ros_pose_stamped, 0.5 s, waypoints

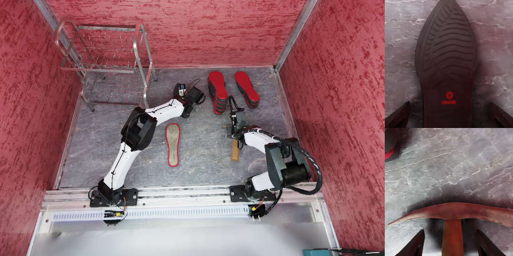R 304 -269 21, 48 -8 -87, -16 -99 0, 65. L 472 -7 15, 60 10 -79, 16 -99 -1, 94. Camera -148 -24 955, 46 -2 -89, -4 -100 1
right_pose: {position: {x: 0.3039, y: -0.2689, z: 0.0214}, orientation: {x: 0.964, y: -0.079, z: 0.252, w: 0.021}}
right_gripper: {position: 0.0652}
left_pose: {position: {x: 0.4718, y: -0.0068, z: 0.0147}, orientation: {x: -0.944, y: -0.072, z: -0.319, w: 0.031}}
left_gripper: {position: 0.0944}

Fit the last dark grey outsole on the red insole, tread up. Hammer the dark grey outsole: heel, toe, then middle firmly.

right_pose: {position: {x: 0.3026, y: -0.2714, z: 0.0202}, orientation: {x: 0.964, y: -0.080, z: 0.251, w: 0.025}}
right_gripper: {position: 0.0019}
left_pose: {position: {x: 0.4723, y: -0.0059, z: 0.0144}, orientation: {x: -0.944, y: -0.073, z: -0.319, w: 0.032}}
left_gripper: {position: 0.0303}
